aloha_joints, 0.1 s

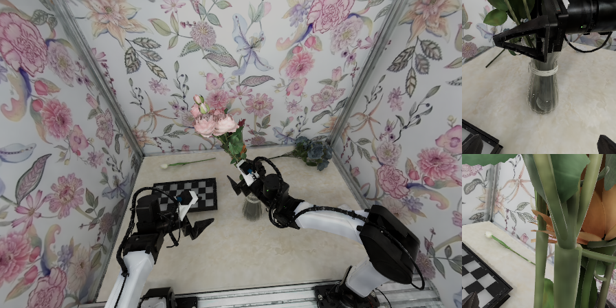R joints 45 95 55 37 10 -15, 384 27 261, 83 55 -4, 54 -79 28, 94. L joints 0 53 34 -12 59 27, 250 161 221, 44 -86 -27, -89 -46 1, 95. Camera -78 71 832, 69 -2 -72, -7 -100 -3
[0.008, 0.933, 0.594, -0.210, 1.032, 0.471, 1.00, 0.777, 1.659, 0.961, 0.650, 0.177, -0.267, 0.99]

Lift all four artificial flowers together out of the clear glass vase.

[0.008, 0.933, 0.594, -0.210, 1.032, 0.471, 1.00, 0.766, 1.657, 0.976, 0.752, 0.151, -0.191, 1.00]
